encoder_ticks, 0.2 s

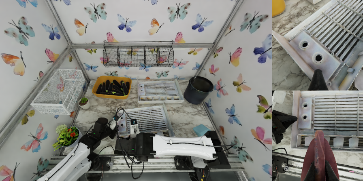R joints 86 101 91 -69 27 74, 104 53 176, 46 14 -88, 17 -98 -7, 17. L joints -24 45 16 -15 11 11, 213 175 71, 56 -46 -69, -63 -77 0, 0. Camera -53 42 802, 63 0 -77, -1 -100 0
3023,3197,3083,1260,2358,2892,17,1778,2565,2231,1875,2173,2169,0

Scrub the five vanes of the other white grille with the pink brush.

3031,3202,3078,1246,2391,2908,0,1783,2567,2231,1856,2173,2174,0
